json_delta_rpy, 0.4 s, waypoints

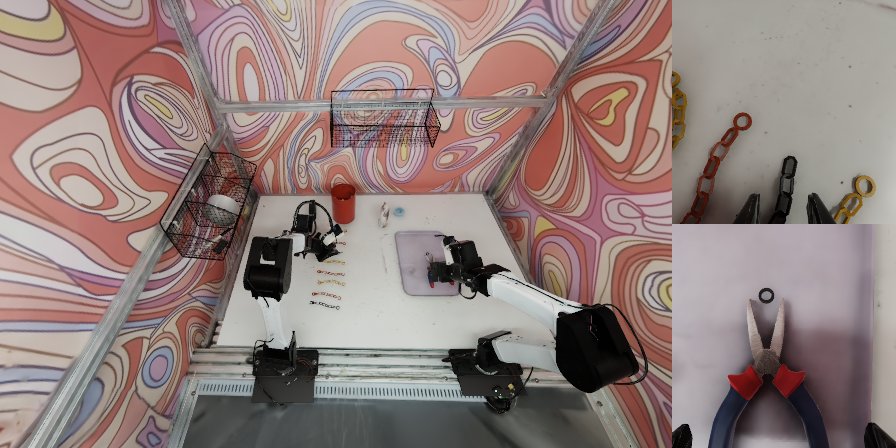R 289 -240 62, 57 4 -82, 9 -100 1, 91. L 398 155 34, 29 -64 -71, -91 -42 0, 27. Camera -154 115 880, 63 3 -78, 0 -100 -4

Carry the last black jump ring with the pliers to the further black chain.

{"right": {"position": {"x": -0.7, "y": 6.2, "z": -41.5}, "rotation": {"roll": 0.6, "pitch": -0.3, "yaw": 1.8}, "grip": 1.00}, "left": {"position": {"x": -1.7, "y": 0.1, "z": -1.5}, "rotation": {"roll": 0.0, "pitch": 0.3, "yaw": 0.0}}}
